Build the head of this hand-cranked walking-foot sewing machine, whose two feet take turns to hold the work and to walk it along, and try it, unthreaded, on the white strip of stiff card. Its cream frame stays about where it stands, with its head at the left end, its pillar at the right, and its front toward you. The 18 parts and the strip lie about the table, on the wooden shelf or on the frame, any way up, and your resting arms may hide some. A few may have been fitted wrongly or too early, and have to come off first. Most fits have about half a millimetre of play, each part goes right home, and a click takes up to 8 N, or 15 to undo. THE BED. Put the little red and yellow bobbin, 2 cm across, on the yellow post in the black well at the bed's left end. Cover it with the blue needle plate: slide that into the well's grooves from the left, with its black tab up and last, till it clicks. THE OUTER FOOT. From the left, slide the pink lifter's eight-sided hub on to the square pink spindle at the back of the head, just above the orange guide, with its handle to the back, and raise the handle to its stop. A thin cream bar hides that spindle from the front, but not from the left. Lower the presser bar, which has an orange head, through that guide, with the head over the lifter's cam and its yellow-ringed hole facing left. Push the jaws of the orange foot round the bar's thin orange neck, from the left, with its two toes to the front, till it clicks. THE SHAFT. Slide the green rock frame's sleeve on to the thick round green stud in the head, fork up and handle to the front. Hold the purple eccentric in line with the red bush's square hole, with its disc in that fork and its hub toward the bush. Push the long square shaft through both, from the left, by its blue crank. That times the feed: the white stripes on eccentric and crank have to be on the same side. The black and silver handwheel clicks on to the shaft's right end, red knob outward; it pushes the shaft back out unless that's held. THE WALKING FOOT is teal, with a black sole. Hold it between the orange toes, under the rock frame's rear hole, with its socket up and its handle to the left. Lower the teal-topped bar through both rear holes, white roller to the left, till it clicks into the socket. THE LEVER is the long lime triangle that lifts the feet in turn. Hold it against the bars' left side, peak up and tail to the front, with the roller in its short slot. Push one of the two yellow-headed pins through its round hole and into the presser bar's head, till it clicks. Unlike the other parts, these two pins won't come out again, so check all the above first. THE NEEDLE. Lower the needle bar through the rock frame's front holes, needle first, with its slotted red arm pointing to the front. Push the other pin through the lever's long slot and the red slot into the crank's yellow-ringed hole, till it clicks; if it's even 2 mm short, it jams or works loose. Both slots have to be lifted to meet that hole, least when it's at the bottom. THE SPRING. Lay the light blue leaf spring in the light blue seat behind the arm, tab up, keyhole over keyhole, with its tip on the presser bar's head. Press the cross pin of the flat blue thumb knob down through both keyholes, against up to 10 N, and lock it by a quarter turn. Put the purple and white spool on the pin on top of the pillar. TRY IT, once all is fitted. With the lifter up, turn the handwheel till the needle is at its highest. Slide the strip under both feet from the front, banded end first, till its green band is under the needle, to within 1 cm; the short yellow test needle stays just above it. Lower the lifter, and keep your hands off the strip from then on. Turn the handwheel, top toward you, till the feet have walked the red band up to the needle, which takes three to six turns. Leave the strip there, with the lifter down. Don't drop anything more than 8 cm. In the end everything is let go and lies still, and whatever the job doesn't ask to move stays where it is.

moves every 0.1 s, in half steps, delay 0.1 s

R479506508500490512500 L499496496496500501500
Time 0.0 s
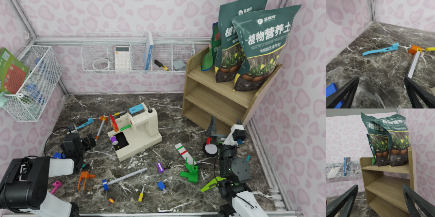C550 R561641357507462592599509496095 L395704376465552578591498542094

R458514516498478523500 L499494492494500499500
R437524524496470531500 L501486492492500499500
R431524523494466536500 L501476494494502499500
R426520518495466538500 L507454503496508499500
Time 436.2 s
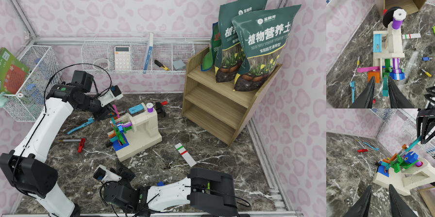C550 R451686330450527582563447556036 L452655375545582535553507416026

L486518470485498507500
L493512475489500504500
L497506482492500501500
L500498490
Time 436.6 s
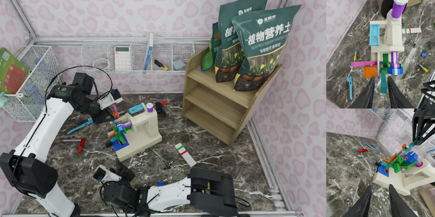C550 R451686330450527582563447556036 L450659372541586530554504416026

L501494496
L502494500
L502492502
L502492502
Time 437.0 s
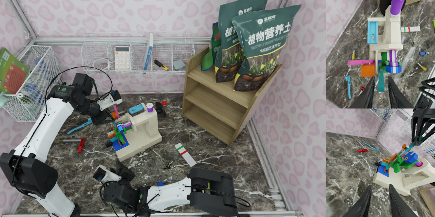C550 R451686330450527582563447556036 L449659370540587529554503416026

L502492502
L502492502
L503494504
L503494504
L503496504
L503496504
L503496504
L503496504
L503496504
L501496504
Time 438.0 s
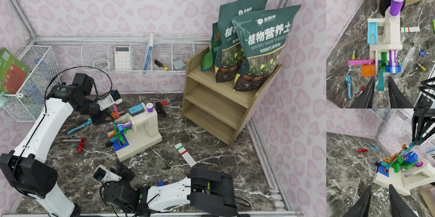C550 R451686330450527582563447556036 L450659370541587529554503416026

hold
hold
hold
hold
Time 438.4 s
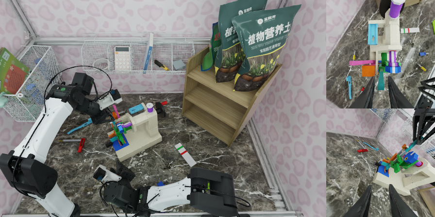C550 R451686330450527582563447556036 L450658371541586530554503416026

R495488517489500504494 L492486489498500498500
R492476534479502506494 L486470478496502499500
R491452550474504515500 L483460483501502492500
R496430568472510523500 L482460489504504487500
R501434559476510523500 L484472493504504487500
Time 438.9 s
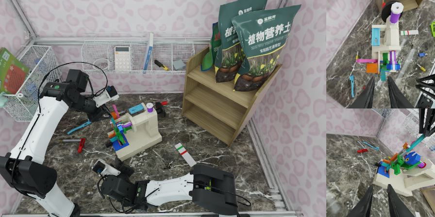C550 R450684335450532581566453559031 L448652371543584533554505416026

R506442556476510523500 L487486505509502482500
R510450555473510521500 L490498512516502477500
R514456552475508519500 L491508518518502476500
R511444557475510521500 L484526523520500474500
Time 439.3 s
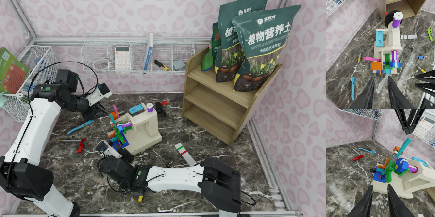C550 R451675344452536580574468559031 L444650372550578537556504417026

R504436556476508523500 L481540528523500471500
R499440551479508520500 L478544524522498474500
R495450552481506518500 L479546518524500473500
R493466552482506513500 L480548514527502471500
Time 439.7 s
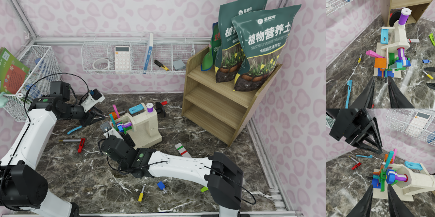C550 R451664354452538579581483557031 L438658374558569544559501419026

R489480549483504509500 L481548506524502473500
R487488553485504507500 L486554499525506471500
R488492555489506506500 L492554491529508468500
R490496547491504506500 L498544488526510473500
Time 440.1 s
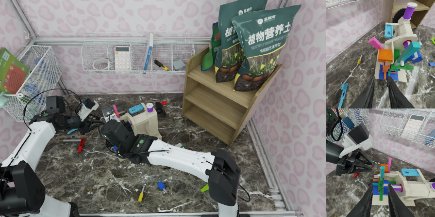C550 R450657360452538579583492555031 L434667374564559549561499421026

R493502530494502503500 L503542483527512473493
R495512515 L507542482529514470493
R494514509 L509538480522512478500
R494512509 L509544480518510478500
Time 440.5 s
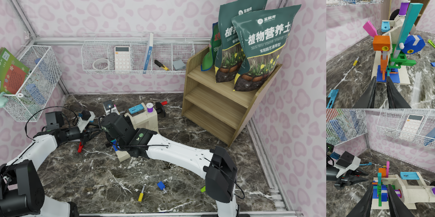C550 R450655365452538579585496553031 L432678369574542552559498419020

R494512509 L507550482516510479500
R494512509 L505552483509508482500
R496510509 L503554483503506483500
R497506507 L503544485504504487500
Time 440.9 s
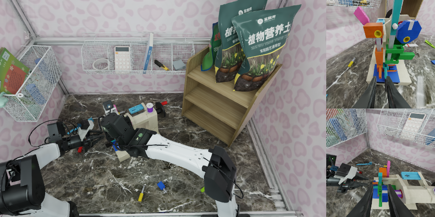C550 R450656365452539579584496554031 L432685367578533553556499417020

R499500504 L503538485500502488500
R498496502 L505542485496502489500
L506538487496502491500
L508540486496502491500
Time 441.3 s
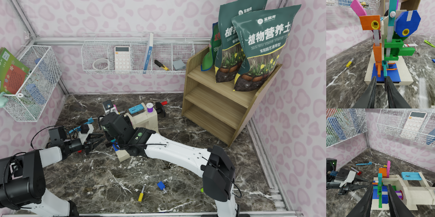C550 R449656366452539578584496553031 L432689366581527553555500416020

L510540488496502491500
L510534490494502491500
L512528490493502493500
L516526489491502494500
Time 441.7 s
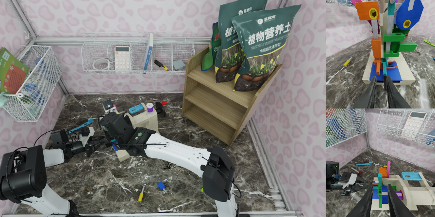C550 R449656366452539578584496553031 L432693365581525553554500416020

L520528486489502494500
L523534483484502493500
L523532483484502493500
L517528485487502494500
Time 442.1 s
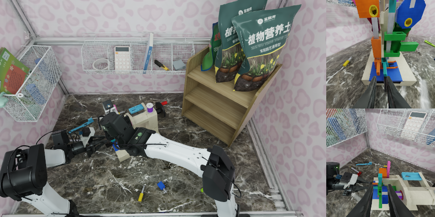C550 R449656366452539578584496553031 L433694366582524553554499416020

L512524486487500496500
L512524486489500496500
L512524486487500496500
L512524486487502498500
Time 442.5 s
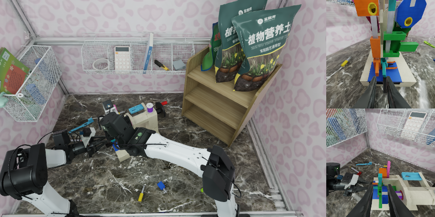C550 R449656366452539578584496553031 L434695365582523552554497416020

L508520488489502498500
L505514493492500499500
L503510495
L503508495
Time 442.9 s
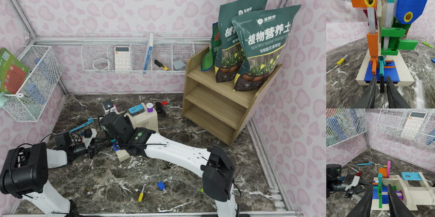C550 R449656366452539578584496553031 L435696364583524551554494416020

L500506498
L498504500
hold
hold
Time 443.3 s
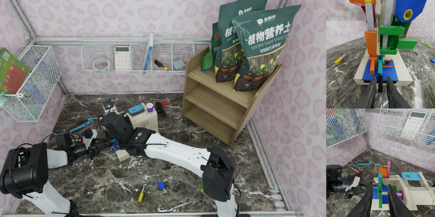C550 R449656366452539578584496553031 L435697364583525550553492416020

hold
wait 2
R494504509 L507502507496502499500
R489508518502502500500 L512506512489502496500
R489506516 L512504512489502496500
